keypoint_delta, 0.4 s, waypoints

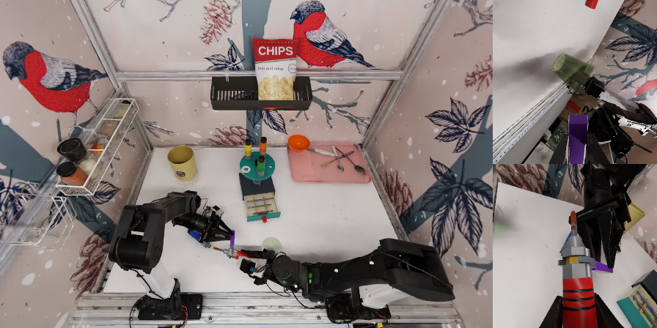R -11 763 254, -81 34 48, 31 -44 84, 26. L -63 773 330, 91 35 -24, 41 -83 37, 15. Camera 885, 0 76 65, 100 0 0

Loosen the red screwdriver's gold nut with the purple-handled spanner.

R499496502509489524493513479 L499500516495512495507487507
